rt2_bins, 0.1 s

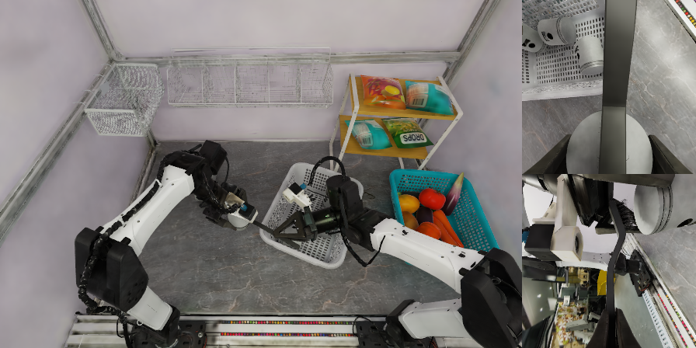R 190 7 238, -21 96 -18, 22 -13 -97, 8. L 264 115 196, -3 -50 -86, -83 49 -26, 65. Camera -120 39 852, 63 2 -78, 1 -100 -2

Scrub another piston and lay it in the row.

0 124 124 127 128 128 127 255 128 128 128 128 128 128 117
